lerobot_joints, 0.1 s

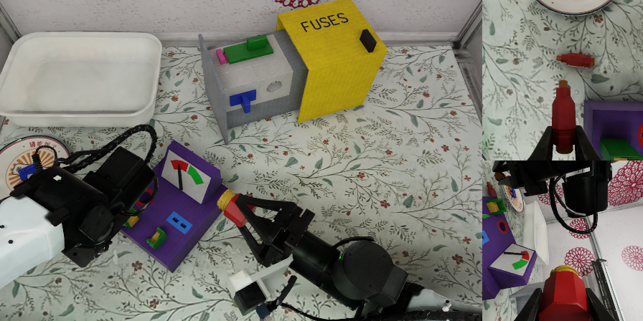R joints 54 75 17 58 0 -78, 211 -2 200, 57 82 3, 14 -13 98, 38. L joints -30 78 52 -64 -25 -86, 221 256 98, 24 36 -90, 81 -58 -1, 20. Camera 15 5 708, 49 -1 -87, -1 -100 0
{"right_j1.pos": 54.5, "right_j2.pos": 74.8, "right_j3.pos": 16.5, "right_j4.pos": 58.1, "right_j5.pos": 0.4, "right_j6.pos": -78.0, "right_grip.pos": 40, "left_j1.pos": -30.4, "left_j2.pos": 78.4, "left_j3.pos": 52.3, "left_j4.pos": -63.7, "left_j5.pos": -25.2, "left_j6.pos": -86.1, "left_grip.pos": 21}

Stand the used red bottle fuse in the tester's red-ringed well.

{"right_j1.pos": 54.5, "right_j2.pos": 74.8, "right_j3.pos": 16.5, "right_j4.pos": 58.1, "right_j5.pos": 0.4, "right_j6.pos": -78.0, "right_grip.pos": 0, "left_j1.pos": -23.2, "left_j2.pos": 81.9, "left_j3.pos": 64.7, "left_j4.pos": -72.4, "left_j5.pos": -10.0, "left_j6.pos": -80.0, "left_grip.pos": 0}
